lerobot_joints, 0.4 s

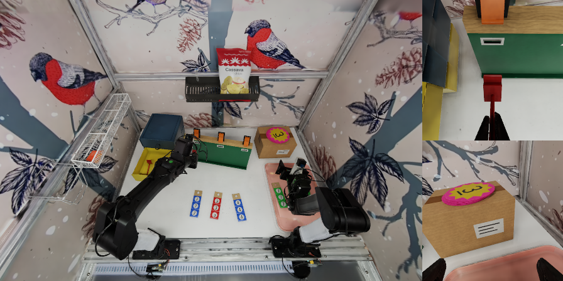R joints -4 89 11 70 8 6, 362 -353 127, 97 -20 -15, -22 -97 -10, 96. L joints -25 79 62 -28 -8 -9, 366 161 199, 68 -15 -71, -21 -98 0, 5. Camera -116 61 899, 64 0 -77, -1 -100 -1
{"right_j1.pos": -3.7, "right_j2.pos": 88.7, "right_j3.pos": 10.8, "right_j4.pos": 70.1, "right_j5.pos": 8.2, "right_j6.pos": 6.3, "right_grip.pos": 100, "left_j1.pos": -24.9, "left_j2.pos": 79.0, "left_j3.pos": 62.5, "left_j4.pos": -28.4, "left_j5.pos": -8.2, "left_j6.pos": -9.1, "left_grip.pos": 5}

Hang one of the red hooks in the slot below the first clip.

{"right_j1.pos": -3.7, "right_j2.pos": 88.7, "right_j3.pos": 10.8, "right_j4.pos": 70.1, "right_j5.pos": 8.2, "right_j6.pos": 6.3, "right_grip.pos": 100, "left_j1.pos": -23.2, "left_j2.pos": 88.1, "left_j3.pos": 75.4, "left_j4.pos": -43.5, "left_j5.pos": -5.4, "left_j6.pos": -7.8, "left_grip.pos": 0}
